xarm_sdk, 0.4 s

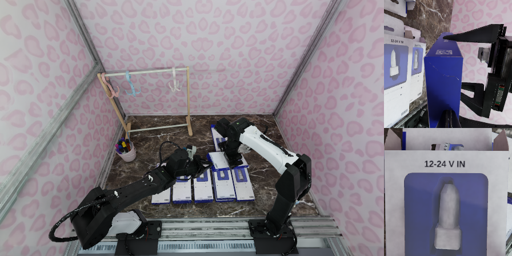R 268 -118 169, -2 0 -100, -96 -28 2, 89. L 226 -21 200, 32 -89 -33, 12 -31 94, 0. Camera -119 65 876, 64 -1 -77, -1 -100 0
right.set_servo_cartesian([268.5, -117.9, 169.0, 179.1, 0.4, -73.6])
right.set_gripper_position(768)
left.set_servo_cartesian([226.0, -21.1, 200.3, 109.5, 0.4, 19.9])
left.set_gripper_position(0)

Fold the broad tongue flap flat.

right.set_servo_cartesian([262.7, -113.9, 170.1, 179.0, 0.5, -72.2])
right.set_gripper_position(757)
left.set_servo_cartesian([226.8, -20.0, 198.3, 110.5, 0.4, 20.1])
